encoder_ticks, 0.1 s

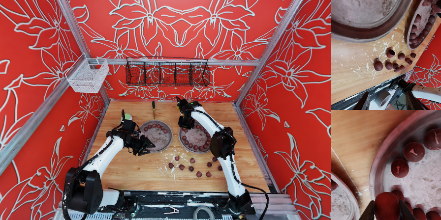R joints 28 139 132 -76 -1 42, 438 -71 75, 9 7 -99, -24 -97 -9, 29. L joints -9 80 56 -51 43 -40, 249 142 140, 8 -71 -70, 38 -63 68, 48. Camera -92 60 861, 66 0 -75, 1 -100 1
2363,3627,3552,1183,2037,2522,29,1946,2958,2689,1468,2537,1591,48

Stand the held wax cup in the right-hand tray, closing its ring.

2363,3641,3556,1158,2052,2526,23,1946,2947,2679,1483,2546,1594,47
